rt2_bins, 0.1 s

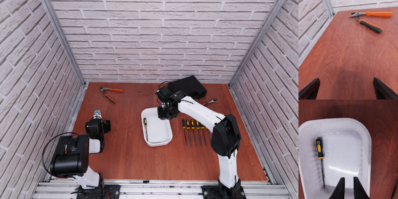R 373 -22 112, 24 16 -96, 13 -98 -13, 13. L 371 373 55, 83 30 -47, 24 -95 -19, 85. Camera -118 66 886, 63 0 -78, 0 -100 1

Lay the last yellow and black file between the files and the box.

0 127 134 127 130 128 129 217 128 128 128 128 128 128 0
